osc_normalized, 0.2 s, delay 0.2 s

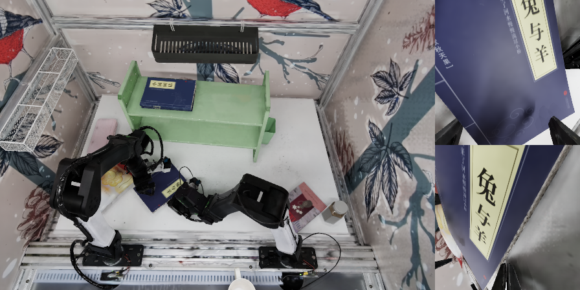R 194 129 11, 31 71 -63, -26 -58 -77, 0. L 255 216 48, -15 -18 -97, -90 -38 20, 90. Camera -163 -42 978, 55 -1 -84, 1 -100 2

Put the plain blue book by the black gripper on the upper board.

[0.000, 0.000, 0.000, 0.000, 0.000, 0.000, 1.00, -0.016, 0.021, 0.006, -0.143, -0.075, 0.057, -0.97]
